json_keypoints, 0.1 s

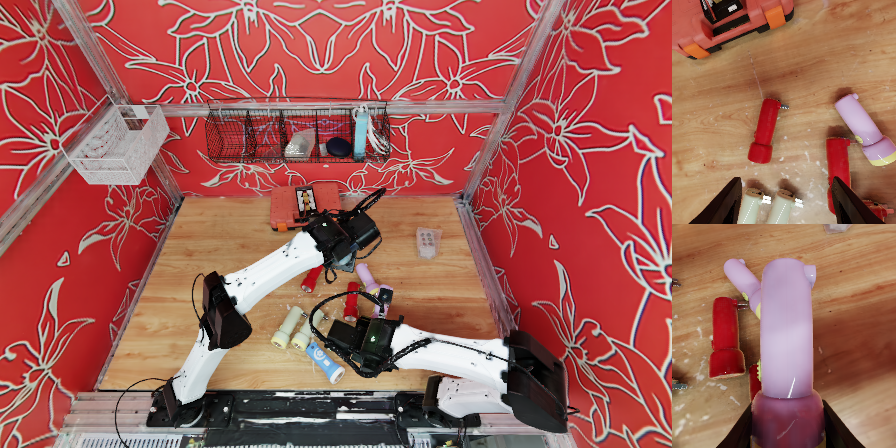R 178 -165 111, 65 -19 -74, -29 -96 -2, 45. L 337 -48 188, 50 9 -86, -15 -97 -19, 64. Camera -127 -66 882, 64 1 -77, 0 -100 -1
{"right": {"points": [100.0, -142.3, 199.7, 187.3, -133.4, 111.6, 168.2, -195.7, 110.5]}, "left": {"points": [276.8, -58.8, 291.5, 330.7, -88.9, 180.3, 343.3, -7.4, 196.1]}}

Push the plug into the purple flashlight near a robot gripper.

{"right": {"points": [97.2, -172.8, 189.6, 165.1, -167.0, 88.0, 152.0, -213.0, 87.8]}, "left": {"points": [277.6, -59.3, 293.2, 332.3, -88.2, 182.1, 343.9, -6.6, 198.4]}}
